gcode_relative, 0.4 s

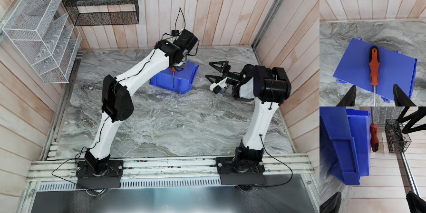R 445 -222 124, 49 87 0, 0 0 100, 90. L 444 -36 210, 69 -3 -73, -3 -100 1, 54. Camera -184 35 842, 51 0 -86, -2 -100 -2

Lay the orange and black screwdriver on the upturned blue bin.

T1 G91 G1 X0.0 Y0.0 Z0.0 A0.0 B0.0 C0.0 S90.1
T2 G91 G1 X-2.1 Y1.5 Z3.9 A0.0 B0.1 C-0.1 S55.1
